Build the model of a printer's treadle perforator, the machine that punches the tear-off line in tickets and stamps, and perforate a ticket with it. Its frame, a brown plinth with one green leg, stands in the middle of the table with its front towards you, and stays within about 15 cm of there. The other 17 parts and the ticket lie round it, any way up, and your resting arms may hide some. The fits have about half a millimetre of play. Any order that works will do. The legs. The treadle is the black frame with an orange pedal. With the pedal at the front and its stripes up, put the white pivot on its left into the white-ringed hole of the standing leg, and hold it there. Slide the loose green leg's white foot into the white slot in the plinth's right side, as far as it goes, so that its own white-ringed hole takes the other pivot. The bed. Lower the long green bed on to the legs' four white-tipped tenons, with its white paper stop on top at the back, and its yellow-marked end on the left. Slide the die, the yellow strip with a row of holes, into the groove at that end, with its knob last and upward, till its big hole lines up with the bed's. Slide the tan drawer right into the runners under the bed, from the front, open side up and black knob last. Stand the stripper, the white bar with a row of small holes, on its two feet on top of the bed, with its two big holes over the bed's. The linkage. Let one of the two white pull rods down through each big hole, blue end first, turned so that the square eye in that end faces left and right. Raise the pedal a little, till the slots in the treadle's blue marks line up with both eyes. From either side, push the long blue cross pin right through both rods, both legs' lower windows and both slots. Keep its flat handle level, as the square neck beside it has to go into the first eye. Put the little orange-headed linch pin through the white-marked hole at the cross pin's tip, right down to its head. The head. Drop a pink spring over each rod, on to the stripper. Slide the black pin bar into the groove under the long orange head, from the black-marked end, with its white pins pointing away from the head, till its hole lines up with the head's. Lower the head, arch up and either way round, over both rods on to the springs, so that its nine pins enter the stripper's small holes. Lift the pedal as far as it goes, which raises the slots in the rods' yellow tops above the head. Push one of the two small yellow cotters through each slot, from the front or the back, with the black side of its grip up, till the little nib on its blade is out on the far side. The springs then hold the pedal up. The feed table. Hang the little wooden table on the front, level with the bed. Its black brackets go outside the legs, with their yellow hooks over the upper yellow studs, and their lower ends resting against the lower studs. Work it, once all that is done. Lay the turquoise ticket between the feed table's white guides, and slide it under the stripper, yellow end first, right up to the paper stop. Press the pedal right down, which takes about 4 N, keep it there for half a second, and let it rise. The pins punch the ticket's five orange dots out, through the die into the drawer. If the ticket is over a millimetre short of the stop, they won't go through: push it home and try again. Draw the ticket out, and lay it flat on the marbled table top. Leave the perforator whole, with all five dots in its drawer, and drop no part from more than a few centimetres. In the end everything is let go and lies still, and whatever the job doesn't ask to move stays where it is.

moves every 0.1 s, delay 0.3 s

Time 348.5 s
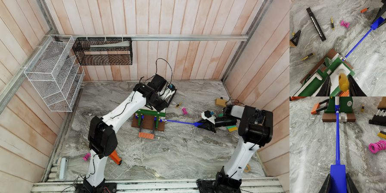C550 R583709369415551514517500599024 L528674379541586531558501419029

L502507496
L502507496
L501507497
L501507497
L501506497
L501503498
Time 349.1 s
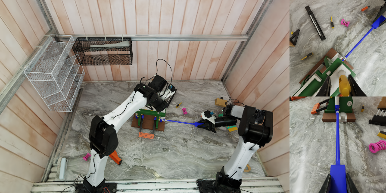C550 R583709369415551514517500599024 L528675379541586530558501419029

L502501499
L502500499
L502500499
hold
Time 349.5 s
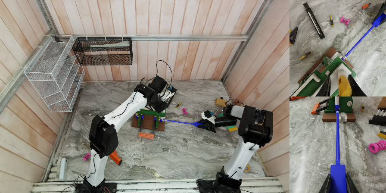C550 R583709369415551514517500599024 L527677379540587529558500419029

hold
L500500500500500500495
L500500500500500500495
L500500500500500500495
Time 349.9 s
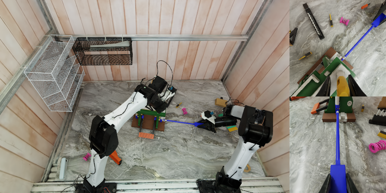C550 R583709369415551514517500599024 L528677379540587529558500419029

L500500500500500500495
L500500500500500500495
L500500500500500500495
hold
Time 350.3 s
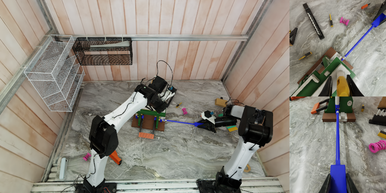C550 R583709369415551514517500599024 L528677379540587529558500419023

hold
hold
hold
hold
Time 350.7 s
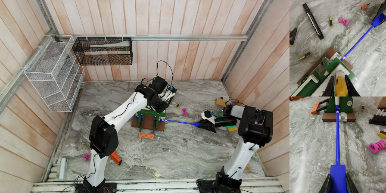C550 R583709369415551514517500599024 L528677379540587529558500418017

L499500501500500500495
L499500500500500500495
L499500500500500500495
L499500500501500500495
L499500500501500500495
L499500500501500500495
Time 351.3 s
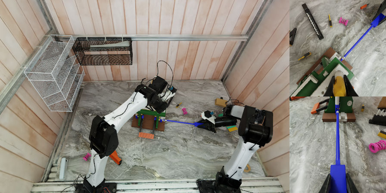C550 R583709369415551514517500599024 L528677378541587529558500418014

L499500501501500500509
hold
hold
hold
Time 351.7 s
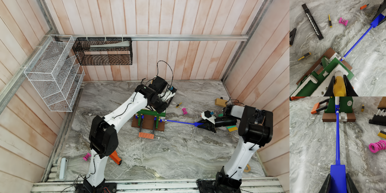C550 R583709369415551514517500599024 L529677378541587529558500418013

hold
hold
R499499500
hold
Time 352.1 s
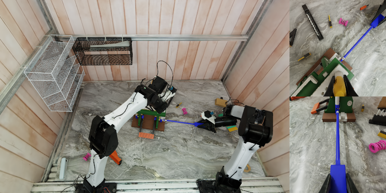C550 R583709369415551514516500599024 L529677378541586529558500418013

R498499499
R498499499
R498499499
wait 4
R499499499
R499499498
R499499499
